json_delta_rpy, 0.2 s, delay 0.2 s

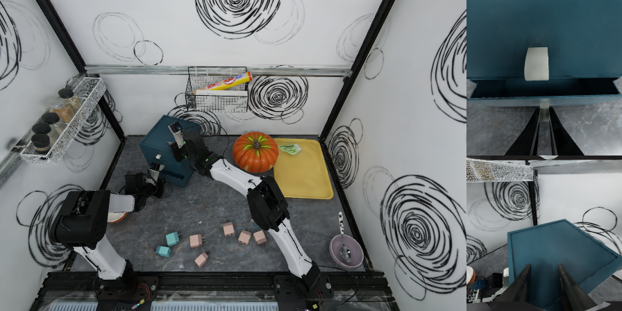R 486 183 243, 68 69 -26, 71 -70 -1, 41. L 420 264 47, 76 -28 -58, -35 -94 0, 14. Camera -122 -52 887, 64 -1 -77, -1 -100 1

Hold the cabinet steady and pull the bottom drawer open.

{"right": {"position": {"x": -0.5, "y": 0.0, "z": 0.1}, "rotation": {"roll": 0.0, "pitch": 0.2, "yaw": 0.0}, "grip": 0.44}, "left": {"position": {"x": -29.7, "y": 8.3, "z": -0.8}, "grip": 0.00}}
